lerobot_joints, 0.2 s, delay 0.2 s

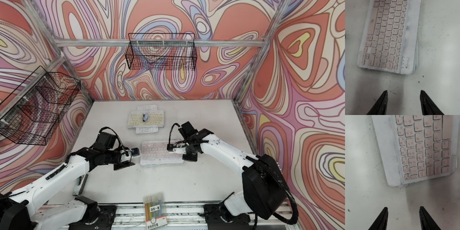R joints 32 88 58 -48 -2 -51, 253 -137 84, 15 15 -98, 98 -12 13, 46. L joints -19 69 37 -32 25 57, 228 147 92, 23 -54 -81, -97 -18 -16, 47. Camera -53 -58 797, 63 -1 -78, -1 -100 0
{"right_j1.pos": 32.0, "right_j2.pos": 87.8, "right_j3.pos": 58.2, "right_j4.pos": -48.3, "right_j5.pos": -2.5, "right_j6.pos": -51.3, "right_grip.pos": 50, "left_j1.pos": -19.1, "left_j2.pos": 69.2, "left_j3.pos": 37.4, "left_j4.pos": -31.8, "left_j5.pos": 25.3, "left_j6.pos": 57.4, "left_grip.pos": 50}

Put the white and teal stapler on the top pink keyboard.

{"right_j1.pos": 21.7, "right_j2.pos": 83.1, "right_j3.pos": 54.5, "right_j4.pos": -47.1, "right_j5.pos": -5.4, "right_j6.pos": -38.6, "right_grip.pos": 50, "left_j1.pos": 0.3, "left_j2.pos": 52.3, "left_j3.pos": 39.9, "left_j4.pos": -57.2, "left_j5.pos": 22.7, "left_j6.pos": 45.5, "left_grip.pos": 61}
